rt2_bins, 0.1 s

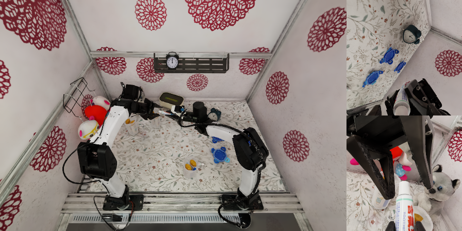R 398 78 259, 26 96 -9, 90 -21 38, 16. L 401 130 281, 36 -73 -58, 57 -33 76, 44. Camera -130 53 879, 64 0 -77, 0 -100 0

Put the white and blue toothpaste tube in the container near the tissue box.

0 128 128 128 128 128 128 222 128 128 128 128 128 128 160
